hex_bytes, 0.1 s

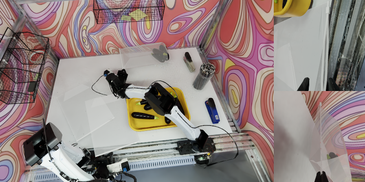R -109 791 622, 14 22 96, 31 -93 17, 1. L -143 777 81, 21 70 68, 25 64 -73, 24. Camera 865, -2 86 50, 100 3 0

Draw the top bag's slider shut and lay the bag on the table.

801807801800800800FFF7FA8047FC800800800BA3
